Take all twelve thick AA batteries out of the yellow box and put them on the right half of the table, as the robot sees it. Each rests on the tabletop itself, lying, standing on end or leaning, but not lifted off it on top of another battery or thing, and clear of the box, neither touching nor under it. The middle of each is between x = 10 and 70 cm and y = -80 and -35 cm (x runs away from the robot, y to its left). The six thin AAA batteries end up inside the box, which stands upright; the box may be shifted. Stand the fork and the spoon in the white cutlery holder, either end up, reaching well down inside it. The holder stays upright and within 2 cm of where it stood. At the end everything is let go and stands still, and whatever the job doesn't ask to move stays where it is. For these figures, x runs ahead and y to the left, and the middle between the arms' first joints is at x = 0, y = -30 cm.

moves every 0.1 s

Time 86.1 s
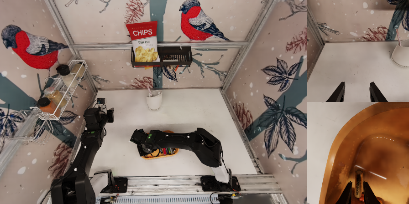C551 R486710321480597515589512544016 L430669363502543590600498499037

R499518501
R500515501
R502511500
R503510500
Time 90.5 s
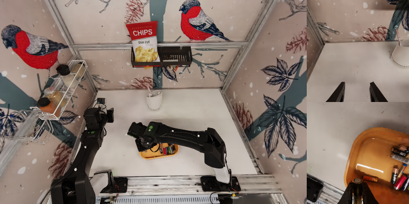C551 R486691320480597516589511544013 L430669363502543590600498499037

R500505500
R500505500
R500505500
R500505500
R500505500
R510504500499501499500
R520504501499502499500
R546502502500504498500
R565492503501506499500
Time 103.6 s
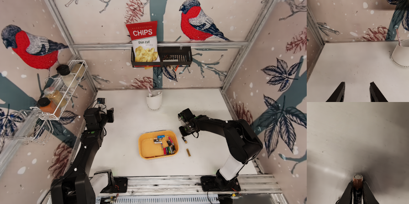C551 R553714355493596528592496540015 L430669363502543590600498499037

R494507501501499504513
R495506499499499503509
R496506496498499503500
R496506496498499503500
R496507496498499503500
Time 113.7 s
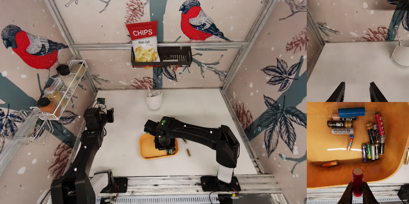C551 R516691317507600500599493509013 L430669363502543590600498499037

R517501503499500500500
R537499508499500502500
R553493514501501505500
R565486520502501508500
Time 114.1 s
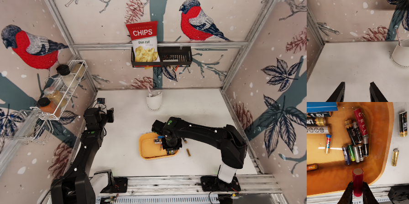C551 R527695317512599497599488510013 L430669363502543590600498499037

R568484522503500510500
R567494521502497509500
R567502519501496508500
R553519515501494507500
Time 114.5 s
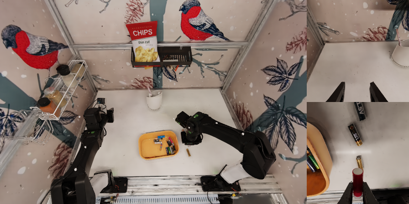C551 R552694323507600498600494504013 L430669363502543590600498499037

R539532512502493507500
R519543509503493507500
R504548510504494507500
R494538513506496508500
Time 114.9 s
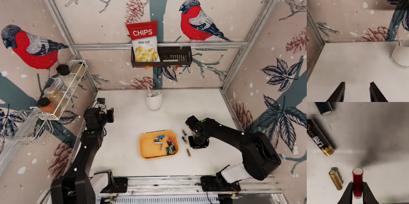C551 R565707323506600495600494508013 L430669363502543590600498499037

R491529515505498507500
R490516515506499507500
R491510514505500506500
R493507509503501505514
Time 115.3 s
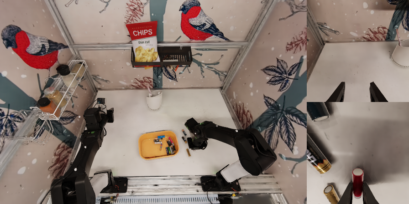C551 R565714325504600497599496511015 L430669363502543590600498499037

R494506506502501504513
R494506507502501505509
R491506507502501506500
R491506507502501506500
R491506507502501506500
R491498507502501506500
R491489507502501506500
R490465507502501506500
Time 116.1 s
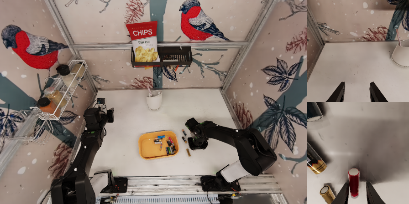C551 R565714325505600497599495510025 L430669363502543590600498499037

R490442507502501506500
R477426503503500504493
R467424494502499502493
R449449480498497498500
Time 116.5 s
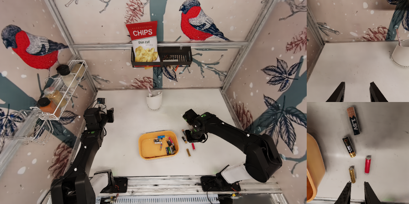C551 R555694329500600504599500515019 L430669363502543590600498499037

R440472475497499495500
R434490475497501493500
R431496479499503493500
R438505487501504495500
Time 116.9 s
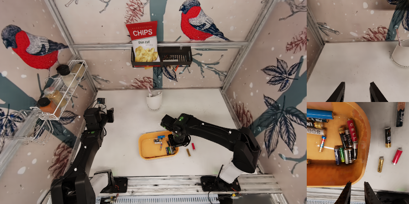C551 R535691322506600502597494524019 L430669363502543590600498499037

R445514491502505497500
R468531496502506497500
R481541501502506499500
R490536504503505502500
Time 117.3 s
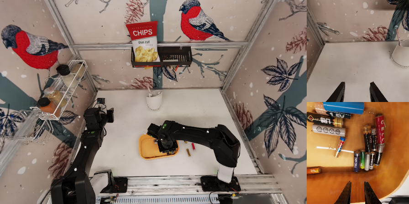C551 R522702318513599502596487523019 L430669363502543590600498499037

R494529505503505503500
R492515506503504504500
R492505506502503504500
R494500505502502503500
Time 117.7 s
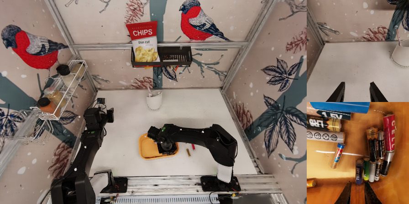C551 R521708318511599503597488522019 L430669363502543590600498499037

R497499503501502502500
R498499502
R499499502
hold
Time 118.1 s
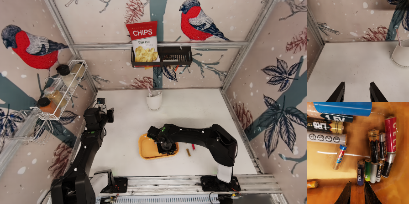C551 R520708319510599504597489521019 L430669363502543590600498499037

hold
R501506501500502500500
R501512500
R502517500
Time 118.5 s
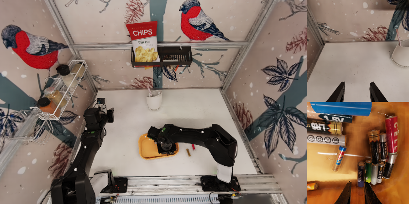C551 R520709319510599504597490520019 L430669363502543590600498499037

R502519500
R500515501
R499512501
R499508501
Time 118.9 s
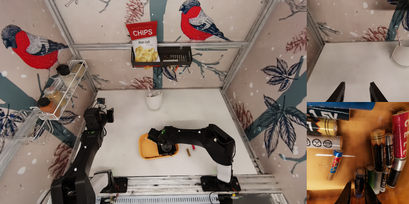C551 R521713319510599504597489520019 L430669363502543590600498499037

R500504500
R500503500
R500503500
R500503500
R500503500
R500502500
R500502500
R500502499
R501502499
R501502499
R501502499
R501502499
R501502499499501499490
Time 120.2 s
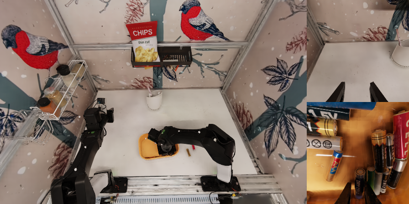C551 R520713319510599504598490520016 L430669363502543590600498499037

R501502499499501499490
R502501500500501499495
R502501500
R501492500
R501482500500501499504
